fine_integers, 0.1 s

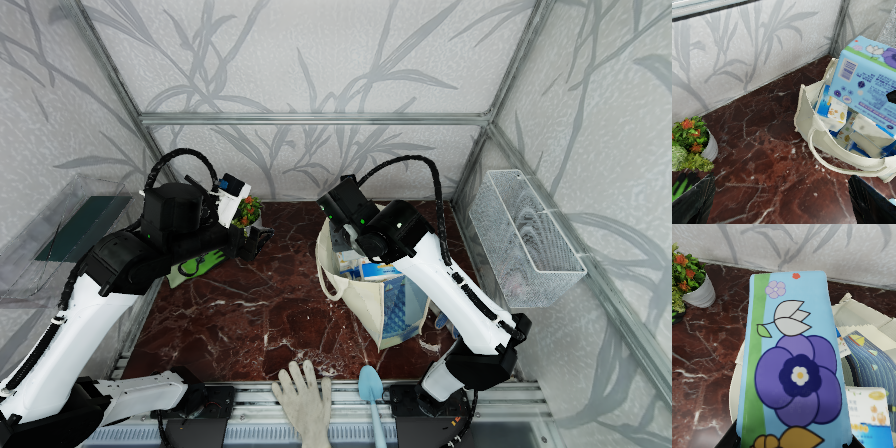R 285 -95 381, 69 10 -72, 17 -99 3, 45. L 273 119 416, 71 -48 -51, -57 -82 -1, 95. Camera -124 -60 881, 65 -1 -76, -1 -100 0
28463,-9533,38059,-28644,-2605,-11602,4459,27348,11873,41625,23931,-7469,13640,9460

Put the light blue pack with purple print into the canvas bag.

29667,-11769,36600,-28915,3314,-10967,3674,27350,11876,41626,23933,-7468,13642,9460
